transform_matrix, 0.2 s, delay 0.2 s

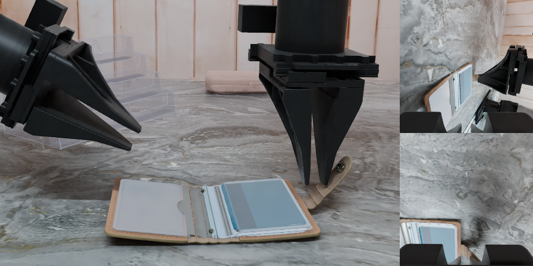R 210 -145 35, -2 2 -100, 9 -100 -2, 12. L 202 8 68, 3 -88 -48, 3 -47 88, 14. Camera -190 -52 187, 96 0 -29, 0 -100 0
right matrix: 0.996 0.088 -0.019 0.210 0.089 -0.996 0.021 -0.145 -0.017 -0.022 -1.000 0.035; gripper: 0.012
left matrix: 0.999 0.030 0.028 0.202 0.039 -0.475 -0.879 0.008 -0.014 0.879 -0.476 0.068; gripper: 0.014

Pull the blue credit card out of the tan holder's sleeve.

right matrix: 0.993 0.115 -0.020 0.214 0.116 -0.993 0.029 -0.133 -0.016 -0.031 -0.999 0.029; gripper: 0.013
left matrix: 0.999 0.030 0.028 0.202 0.038 -0.475 -0.879 0.008 -0.013 0.879 -0.476 0.068
